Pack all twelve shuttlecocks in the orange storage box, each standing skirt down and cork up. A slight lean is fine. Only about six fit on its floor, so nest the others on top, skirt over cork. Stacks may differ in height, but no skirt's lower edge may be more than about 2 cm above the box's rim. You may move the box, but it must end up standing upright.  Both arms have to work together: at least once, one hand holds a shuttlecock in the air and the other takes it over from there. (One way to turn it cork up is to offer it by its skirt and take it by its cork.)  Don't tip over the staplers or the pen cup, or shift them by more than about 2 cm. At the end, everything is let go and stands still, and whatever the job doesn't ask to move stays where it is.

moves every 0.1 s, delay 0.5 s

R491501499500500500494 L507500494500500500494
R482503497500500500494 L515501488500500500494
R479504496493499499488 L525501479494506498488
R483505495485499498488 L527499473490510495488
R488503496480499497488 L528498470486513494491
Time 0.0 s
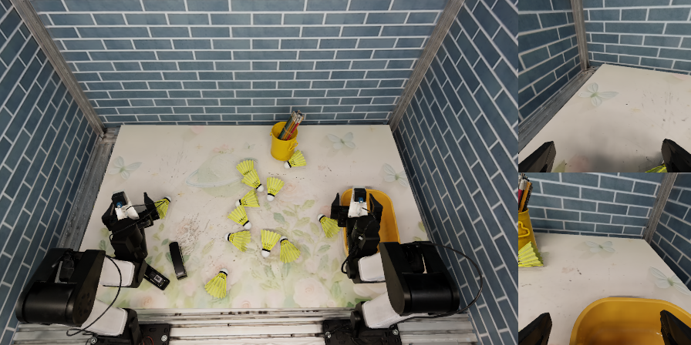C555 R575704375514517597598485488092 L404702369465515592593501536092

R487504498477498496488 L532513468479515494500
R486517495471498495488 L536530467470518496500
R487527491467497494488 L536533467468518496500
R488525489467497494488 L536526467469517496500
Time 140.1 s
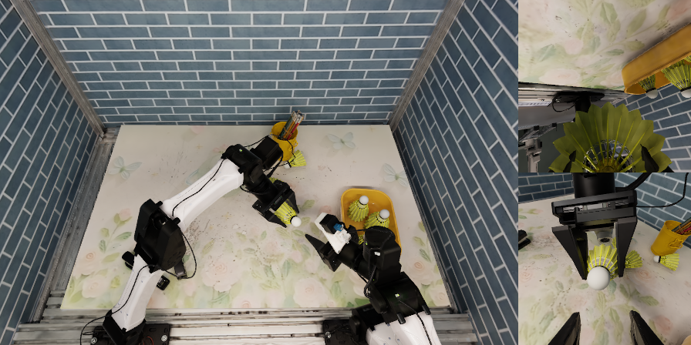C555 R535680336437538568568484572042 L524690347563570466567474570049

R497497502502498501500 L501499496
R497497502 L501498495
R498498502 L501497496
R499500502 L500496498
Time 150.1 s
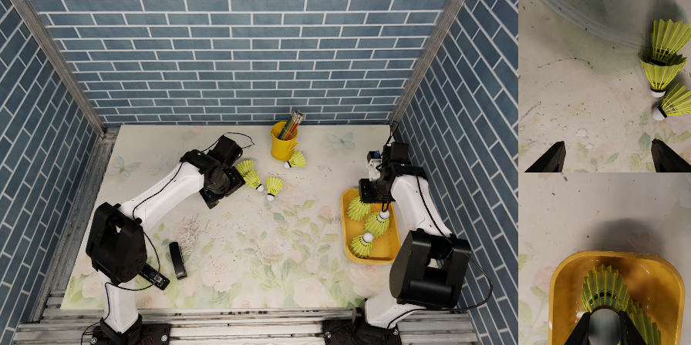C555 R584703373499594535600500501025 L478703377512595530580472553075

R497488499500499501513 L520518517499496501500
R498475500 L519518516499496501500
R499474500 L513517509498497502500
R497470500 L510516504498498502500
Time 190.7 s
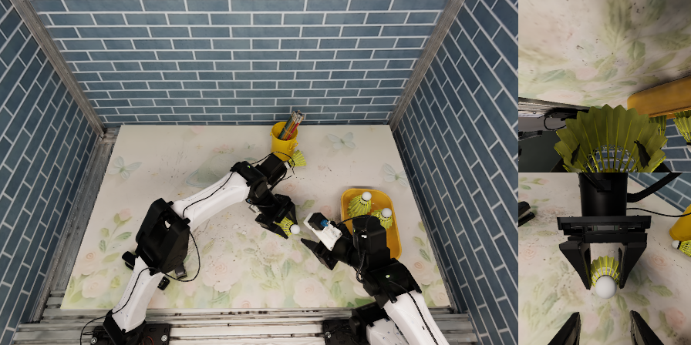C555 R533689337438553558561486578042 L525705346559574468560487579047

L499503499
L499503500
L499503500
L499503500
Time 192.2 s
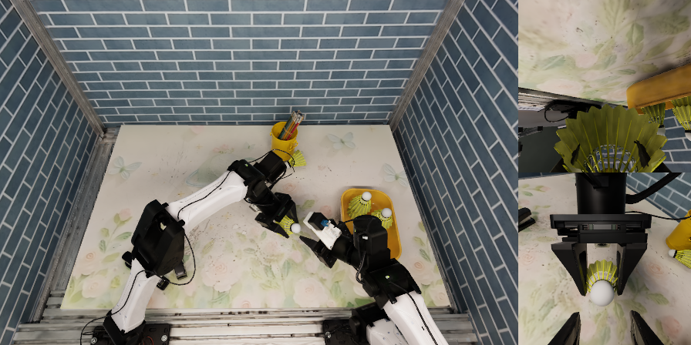C555 R532688337436549559559484579042 L525701344560573468560486579047

R496498513503504501500 L500502501
R499496510503504501500 L500502501
R500495508502503501500
R500496506502503501500
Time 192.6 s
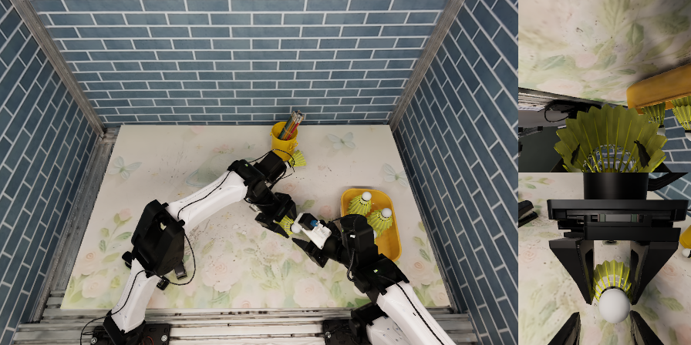C555 R527694339435552555557485581042 L525701344560573468560486579047

R500497504501503501500
R501498504501503500494
R501499503500503500494
R501499503500502500488
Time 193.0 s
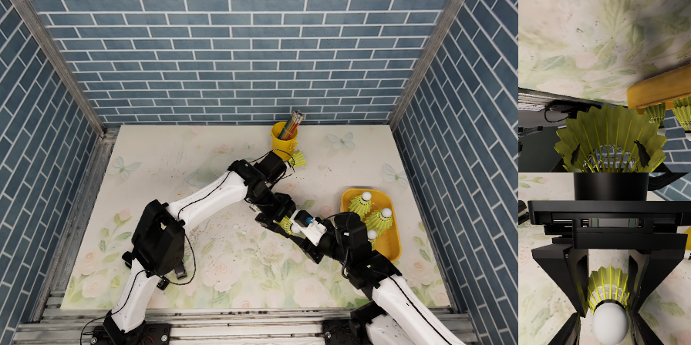C555 R526695342436552557558484580042 L525702344560573468560486579047

R501499502500502500488
R500499501500501500488
R500499501500500500488
R500499501500500500488
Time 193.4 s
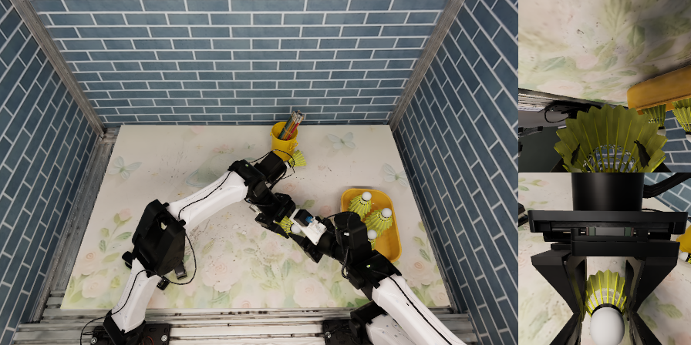C555 R526694343436551558559484579039 L525702344560573468560486579046

R500498501500500500488
R500498501501500500494
R500498501501500500494
R500498501501500500494
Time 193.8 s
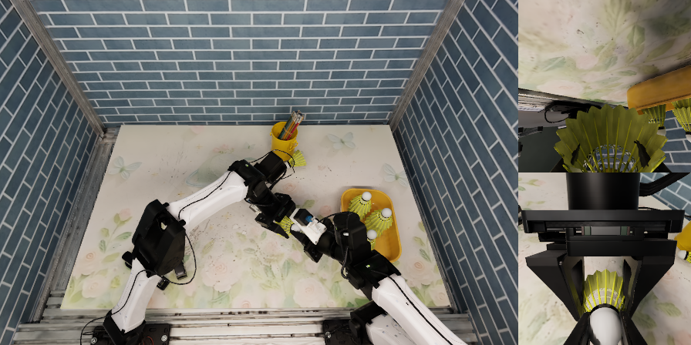C555 R526695343437551559560484578025 L525702344560573468560486579046

R500498501500500500504
hold
hold
L501499500500501499540
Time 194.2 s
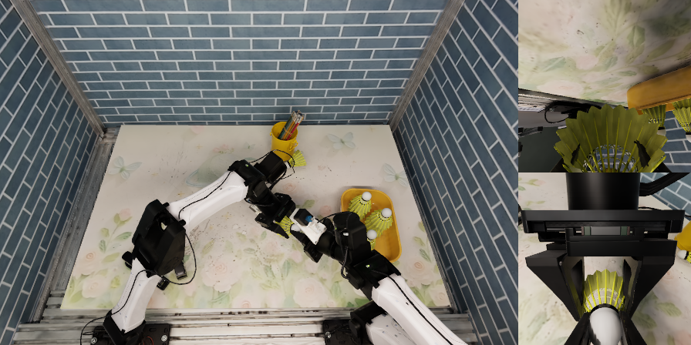C555 R526695343437551558560484578025 L525702344560574468560486579046

L501499500500501499540
R500498500 L500500499500500500525
R500498500 L500502498
L499502498
L499502499
L499502499
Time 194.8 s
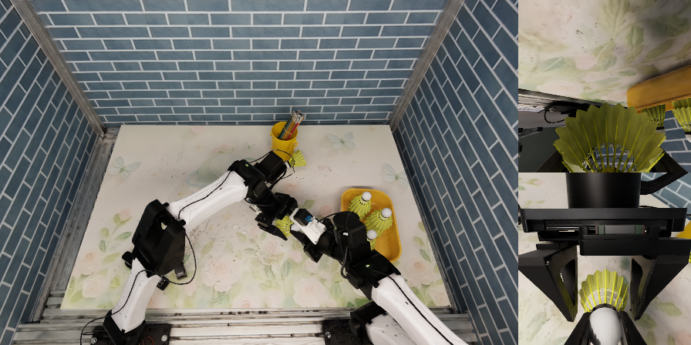C555 R526695343437551558560484579025 L525702345560574468560485579074

L499502499
L494496501
L490491504
R506495495 L482483507
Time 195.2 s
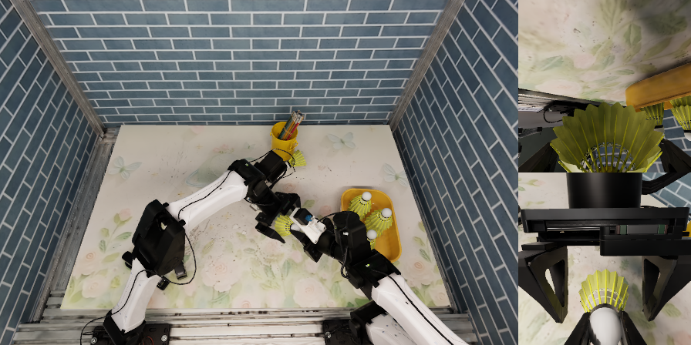C555 R526694343437551559560484578025 L525701345560573468560485579088

R512491490 L477474511
R523486494496505499500 L468471514506502502494
R531486499491509498500 L461472512510503504494
R535492506486512497500 L456477507514504507489
R538496510484514497500 L451479505516504509492
R535504511481513497500 L450483504518505510500
R533506511480513498500 L450489506518505511500
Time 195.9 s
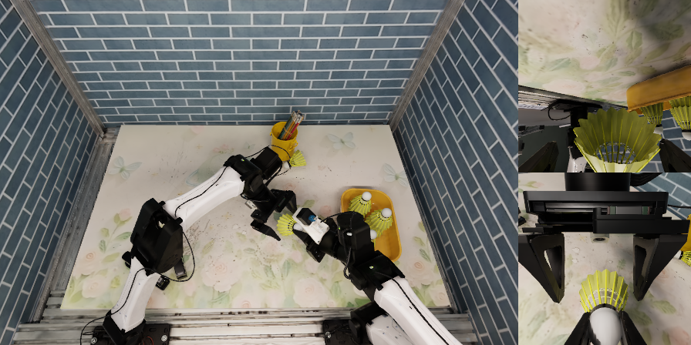C555 R528691343438550561562483577025 L521699347559574468560487579086

R531504512481513498500 L451495506518504512500
R531502512482514498500 L452498507518504512500
R533500512483515498500 L454497507519504511500
R535501513483516497500 L456494510521504510500
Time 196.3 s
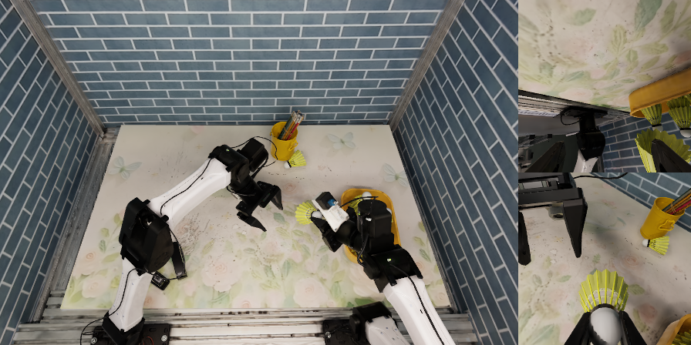C555 R541683348450555567574487566025 L510695350554580473563483576075

R536503513482517498500 L458494511521504510500
R536504513481518498500 L460493513522504510500
R536503512481519498500 L462494514522504510500
R535503512481519498500 L462495514522504510500
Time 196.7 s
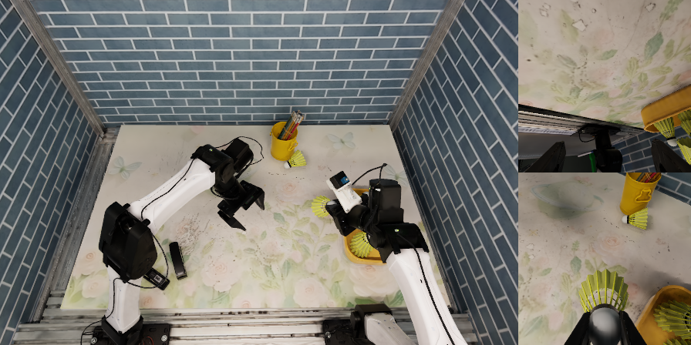C555 R551682355462567563583495555025 L496696350543588482568482571075

R535503510481519498500 L463494515522504510500
R534505508481519498500 L465493515521504510500
R525508502484514499500 L474492515518503508500
R521509499485513499500 L478492514516503507500
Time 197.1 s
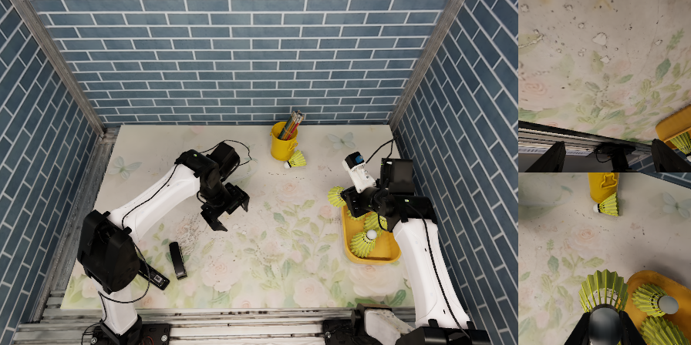C555 R562678363474576559591499541025 L484697350533594492573480565075

R518509497486512499500 L480492513515502506500
R518506500487511499500 L480492511514502506500
R517507500489510499500 L481491511514501505500
R513509496490508500500 L486490511512501504500
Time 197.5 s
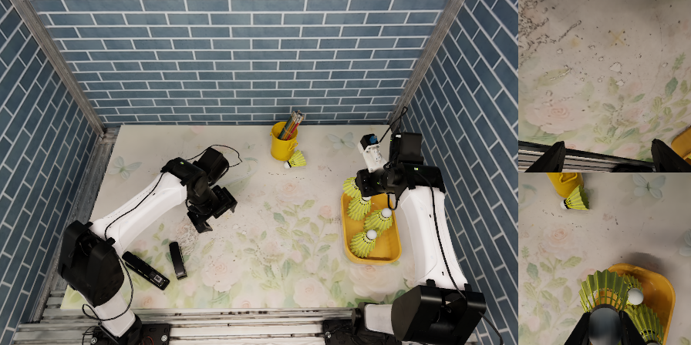C555 R572675370487584552597500524025 L474698351524597504578478559075

R510510495491507500500 L487490510511500503500
R509509496491506500500 L488490510511500503500
R510508498492506500500 L487490509511500503500
R511508499491506500500 L487490509511500503500
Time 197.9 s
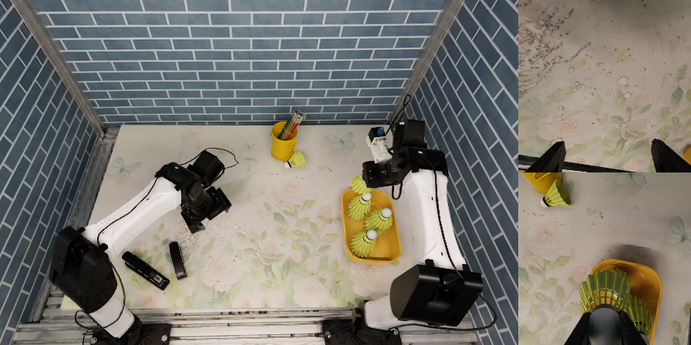C555 R578674373493588546599500515025 L470699352519597511581478555075

R511508498491507500500 L488489510511500503500
R509508497492506500500 L489490509510500503500
R506510495493504501500 L491490509509500502500
R504510493494503501500 L492490508508499502500
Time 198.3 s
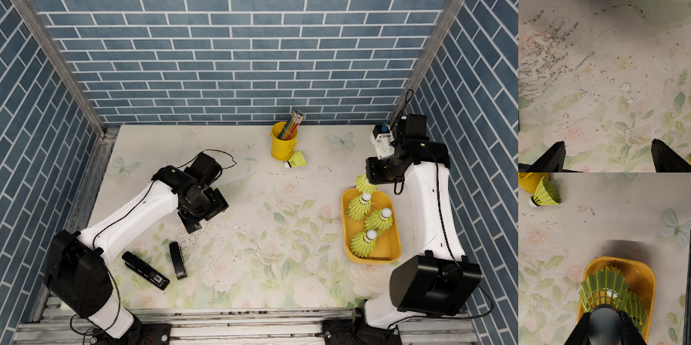C555 R580674374496590543600500509025 L467699352517597516582477553075

R503510494494503501500 L493490508507499501500
R502510495495502501500 L493489507507499501500
R502509496495502501500 L493489507507499501500
R502508497496501501500 L495491506506499501500
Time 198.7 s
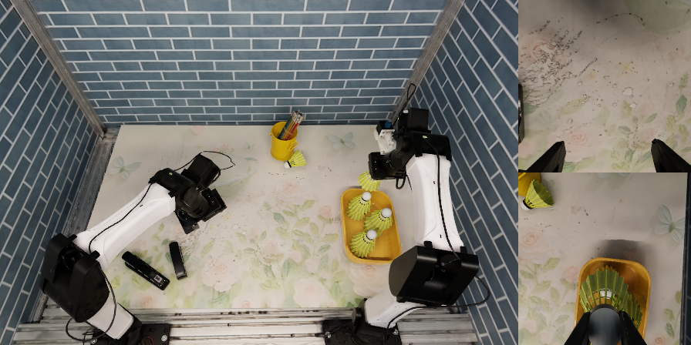C555 R582673375498592540600500505025 L466699353515597519583477551075

R502506497497501500500 L497495504504499501500
R501503498 L498499503
hold
hold
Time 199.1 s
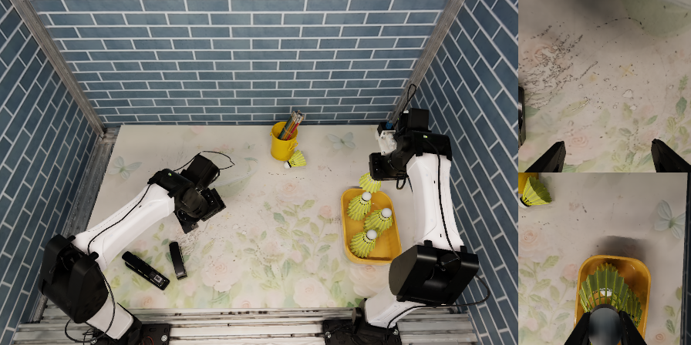C555 R583674374498592538600500504025 L465699353514597521583477551075

hold
hold
R500513498
R500526497
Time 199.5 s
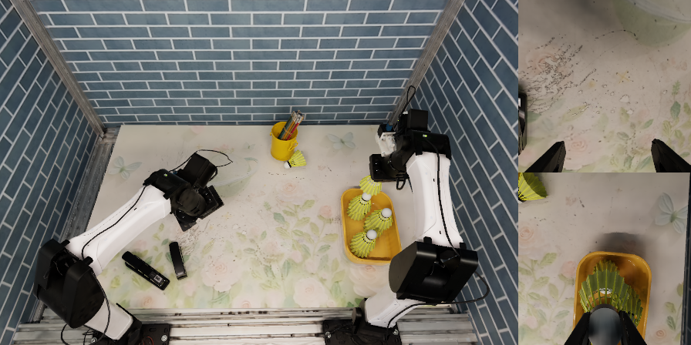C555 R584676374499593536600500503025 L464697355513596526583475550075

R500535498
R501531503504500499500
R502525508508500498500
R503524510509500498500
R503518510509500498500
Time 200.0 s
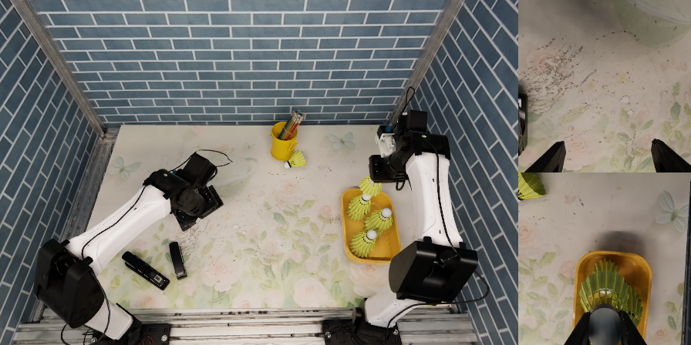C555 R583679373498594534600501503025 L464697355513596526583475550075

R503512511508500498500
R503502511508500499500
R501501506504500499500
R501501504
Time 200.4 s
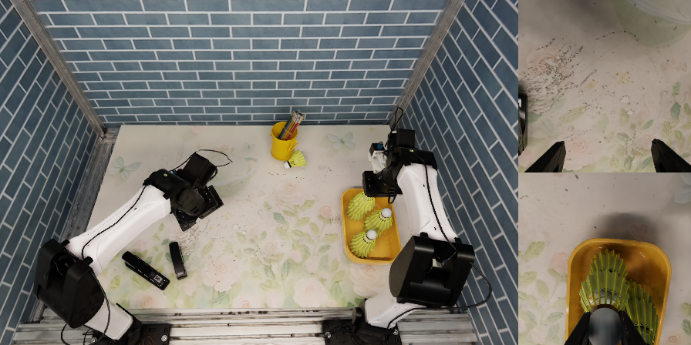C555 R583693370498596529600502503025 L464697355513596526583475550075

R500502502
R500502502
R500502502
R499502501501499500519
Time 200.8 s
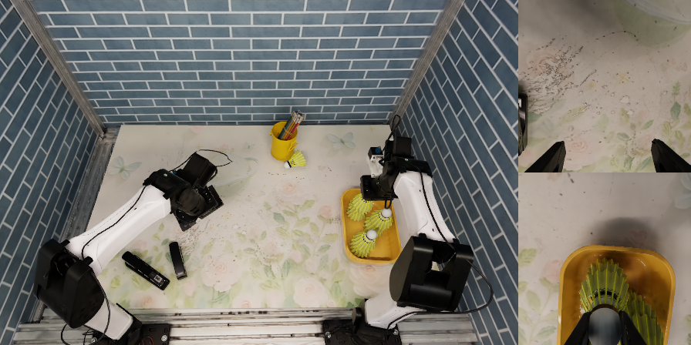C555 R584697372499594534600500502025 L464697355513596526583475550075

R499502500501499500519
R499500500500500500512
R500497502
R500496502
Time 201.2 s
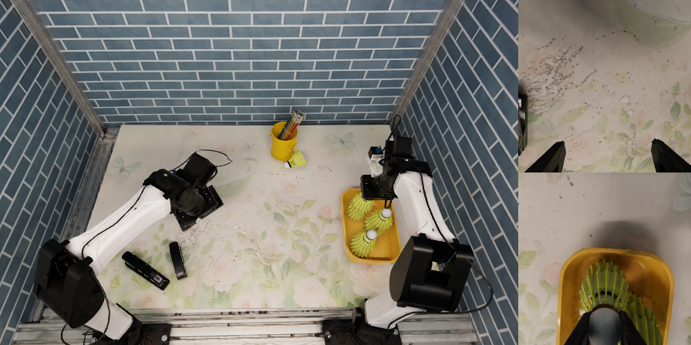C555 R584697373500594535600500502025 L464697355513596526583475550075

R500496502
R499483504502499502500
R498471505503497503500
R489472517505493508500
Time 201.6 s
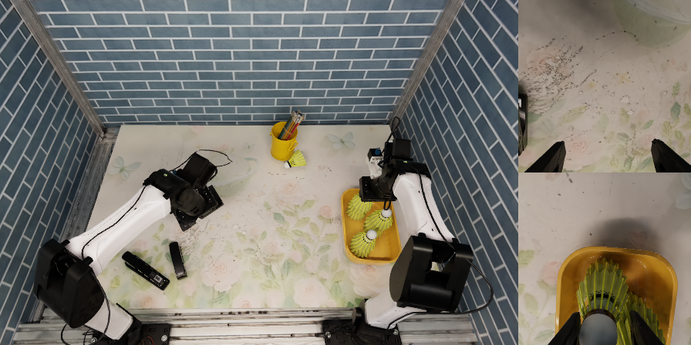C555 R584699372499594534600500502042 L464697355513596526583475550075

R480484524505489513500
R473503528504486518494
R469516531503484520494
R468517535506484521488
R469512539510483521491
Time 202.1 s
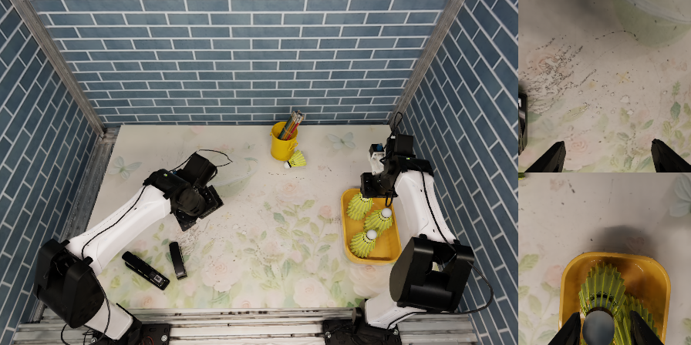C555 R584693374499592538600500503042 L464697355513596526583475550075

R469508542513483521495
R470507543513483521500
R470507542513483521500
R469507541513483521500
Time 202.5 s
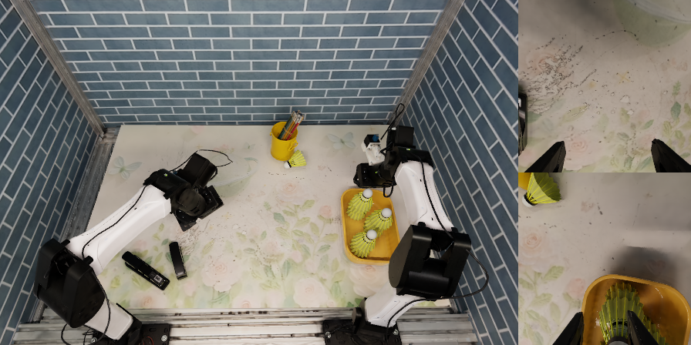C555 R578694382482590540598514513035 L464697355513596526583475550075

R468507539513483521500
R468507539514482521500
R469507538514482521500
R469506535513483521500
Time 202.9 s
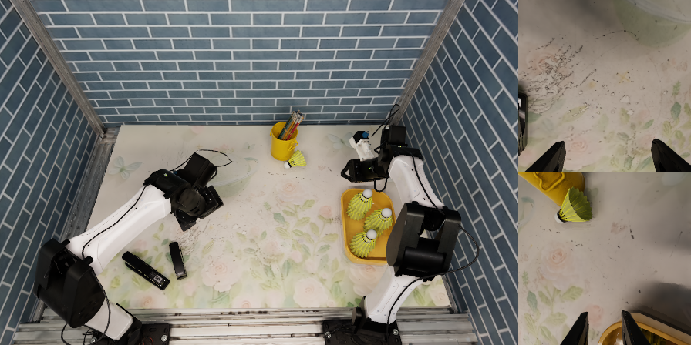C555 R570700393460581542591531527029 L464697355513596526583475550075

R473502524510486517500
R475500519509487515500
R478499516508488514500
R480501517508488513500
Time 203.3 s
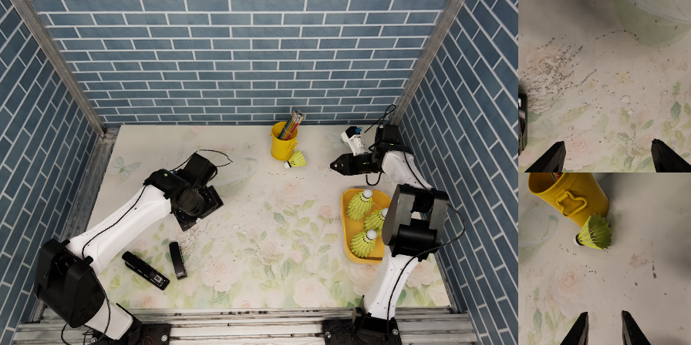C555 R563706405441569543580543541029 L464697355513596526583475550075

R481505513506489512500
R484505507504491510500
R486504504504492509500
R488504503504493508500
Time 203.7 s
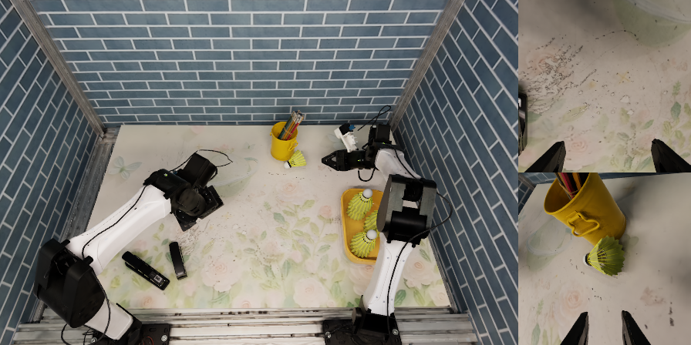C555 R558709413428556541569550552029 L464697355513596526583475550075

R489505504504493508500
R489508503504493508500
R489509503503492508500
R489508502503493508500
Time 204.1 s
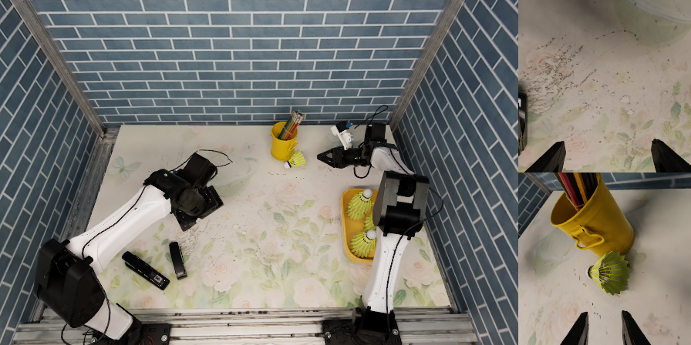C555 R554710418421548538561553559029 L464697355513596526583475550075

R490504501502494507500
R491502498501495505500
R492501498501496505500
R492502498501496504500
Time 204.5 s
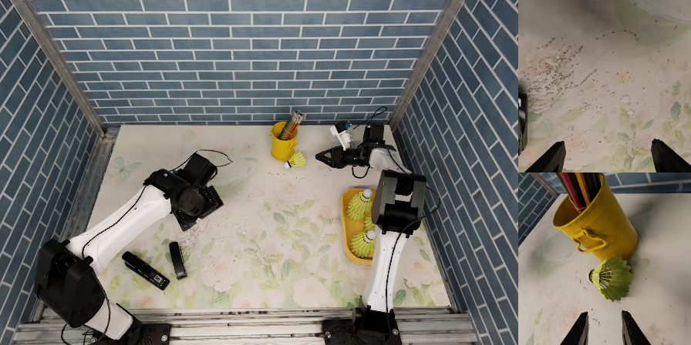C555 R553712419418544537557554562029 L464697355513596526583475550075

R492503498501496504500
R493504498500497503500
R496503498500498502500
hold
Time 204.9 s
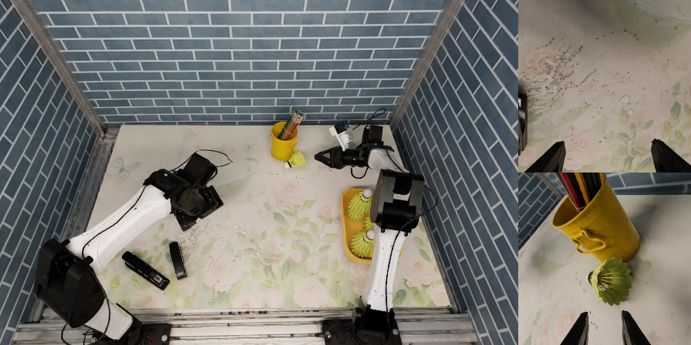C555 R553713420416541536554554564029 L464697355513596526583475550075

R501498500
hold
hold
hold
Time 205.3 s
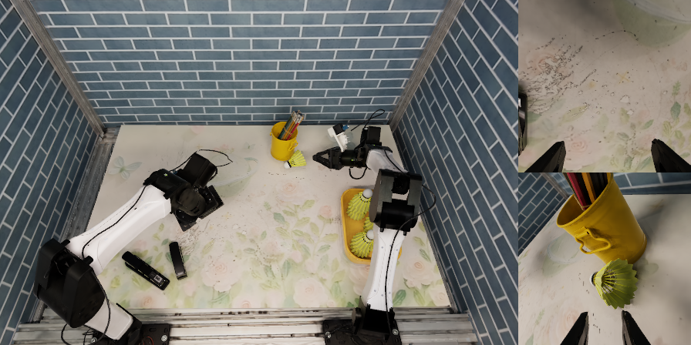C555 R551714419414538534551556566029 L464697355513596526583475550075

hold
hold
hold
R496500501 L500500500500500500495
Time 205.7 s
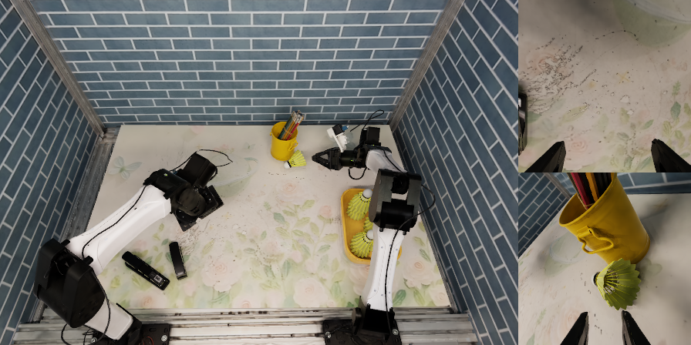C555 R550714419413537533550556566029 L464697355513596526583475550075

R491500502 L500500500500500500495
R480504505500502500500
R470509507
R466513508498502500500
R469512512498502499500
R480513512498504498500
R488517510497505498500
R496515508497505498500
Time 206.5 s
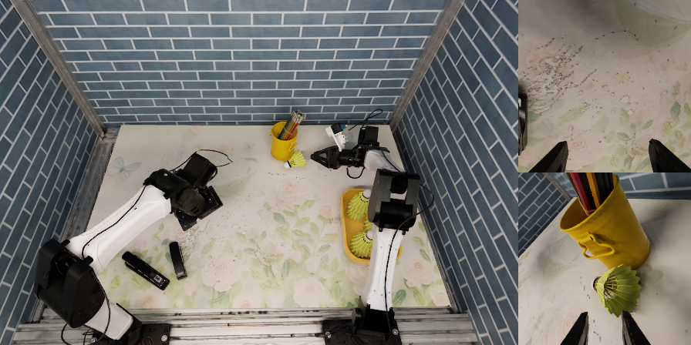C555 R548714420413536534549555568029 L464697355513596526583475550070

R499511506497504498500
R500511503497503498500
R500511502497503498500
R500510502497503498494
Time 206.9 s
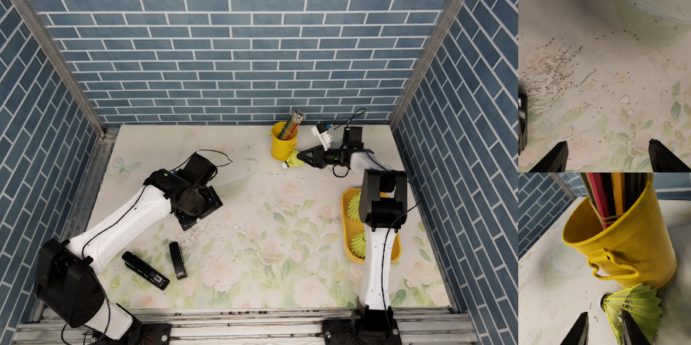C555 R537715422412535532547555569029 L464697355513596526583475550070

R500509502497503498494
R500508501498502498488
R500507500498501499488
R500505500499501499489
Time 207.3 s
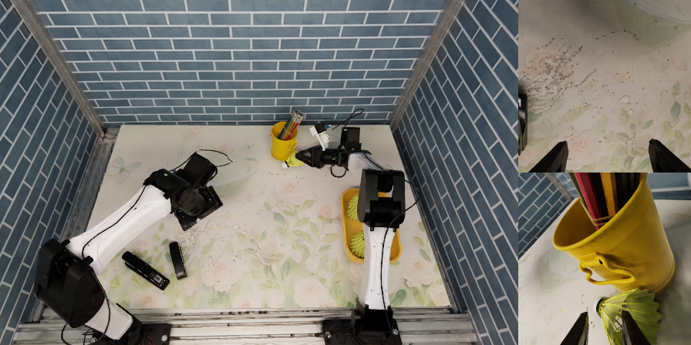C555 R536716423413535533548555568029 L464697355513596526583475550070

R500503499499500500492
R500501499500500500494
R500501499500500500495
R501502499500500499495
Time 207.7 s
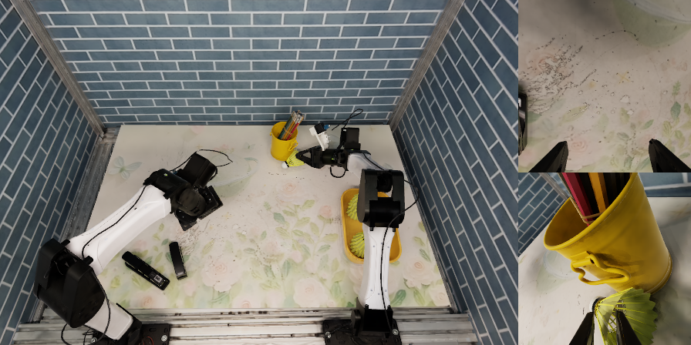C555 R536717424414537535550555566016 L464697355513596526583475550070

R501503500
R501503500
R502503499499501499504
R501503499
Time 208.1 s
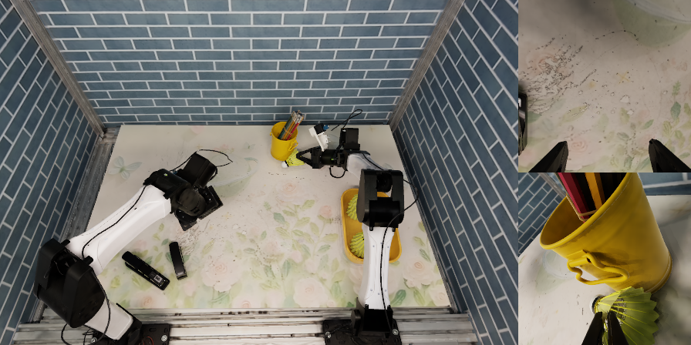C555 R536718424414537534550556566005 L464697355513596526583475550070

R501502499
R501503499
R501503499
R512498494
R522493490
R521488475495498498500
R519482463491497498500
R514480462489496498500
R498480460488494498500
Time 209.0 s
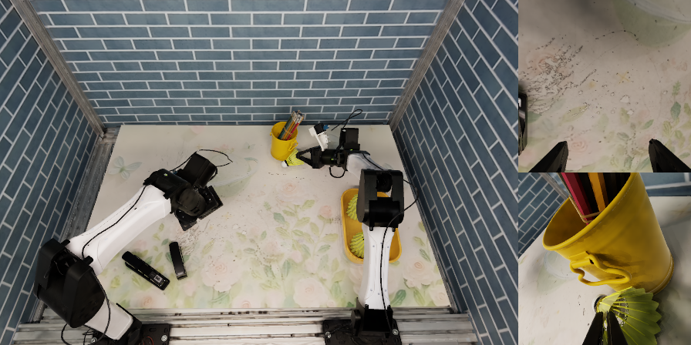C555 R536717424413536534550556567005 L464697355513596526583475550070

R483477460489493499500
R477476461489493499500
R471474460489492499500
R467472462489492500500
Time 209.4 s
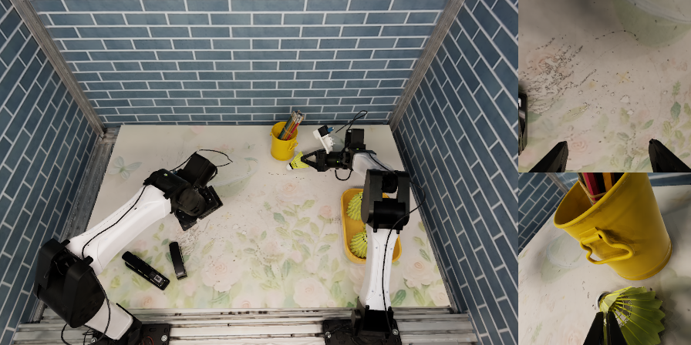C555 R540717418414541531551557565004 L464697355513596526583475550070

R470471466491493501500
R471469467491493501500
R471469467490493501500
R474470470491494501500
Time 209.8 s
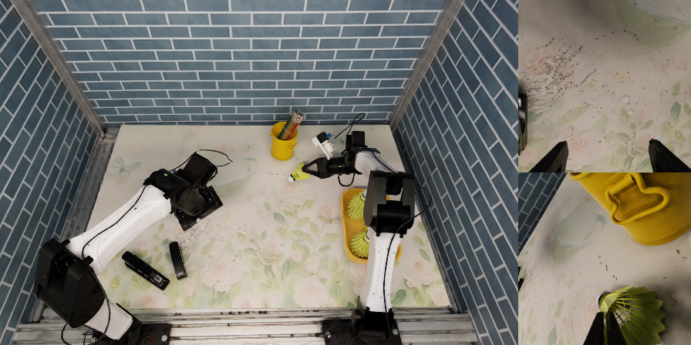C555 R539716407415549521551563559004 L464697355513596526583475550070

R472475469490494501500
R472481468489494501500
R477482473490496502500
R484492481490496502500
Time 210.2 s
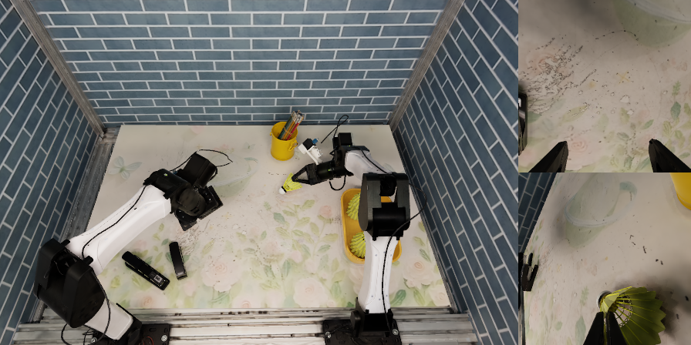C555 R529715396416554508549568554004 L464697355513596526583475550070

R491499490490497502500
R495500497493498503500 L507502502
R496501501496499504500 L514504505
R496495500498500504500 L526508509501506501500
